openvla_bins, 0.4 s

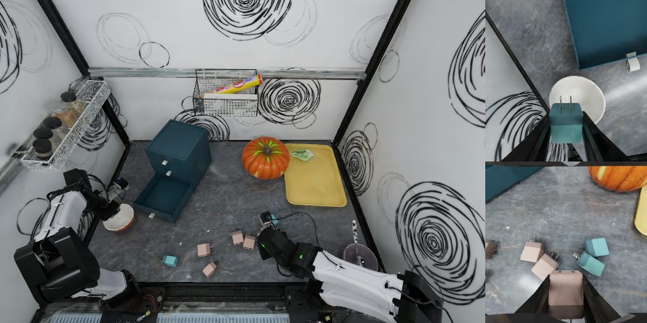R 79 275 818, -30 -1 96, 92 -27 28, 40. L -497 177 848, -4 33 94, 82 55 -16, 40. Camera 887, 1 -64 -77

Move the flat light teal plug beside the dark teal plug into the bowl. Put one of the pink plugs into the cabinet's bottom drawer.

83 119 127 131 115 108 0 127 129 131 125 129 127 0
